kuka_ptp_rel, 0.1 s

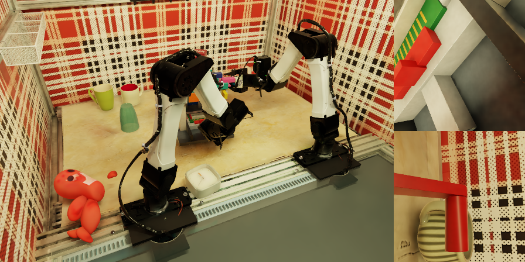R joints 7 111 48 50 -26 -84, 488 -177 118, 82 52 -22, 29 -5 96, 46. L joints -66 106 48 -7 -49 5, 255 34 34, 79 3 -62, -53 -48 -70, 0. Camera -517 394 640, 75 -32 -58, -39 -92 0

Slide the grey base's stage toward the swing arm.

R: PTP_REL {A1 0.10, A2 0.02, A3 -0.13, A4 0.15, A5 0.14, A6 -0.04}
R: GRIP(46.3)
